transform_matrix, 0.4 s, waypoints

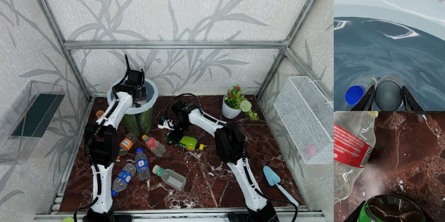R 400 31 26, -12 45 -88, 91 -31 -28, 62. L 573 203 200, 68 1 -74, 8 -99 6, 39. Camera -109 60 886, 64 -1 -77, -1 -100 0
right matrix: 0.398 0.910 -0.118 0.400 0.837 -0.307 0.452 0.031 0.375 -0.279 -0.884 0.026; gripper: 0.062
left matrix: 0.732 0.078 0.676 0.573 0.100 -0.995 0.007 0.203 0.674 0.062 -0.737 0.200; gripper: 0.039

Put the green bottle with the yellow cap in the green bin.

right matrix: 0.905 0.396 -0.154 0.404 0.404 -0.689 0.602 0.042 0.132 -0.607 -0.784 0.081; gripper: 0.021
left matrix: 0.771 0.091 0.631 0.559 0.101 -0.995 0.019 0.202 0.629 0.049 -0.776 0.185; gripper: 0.054
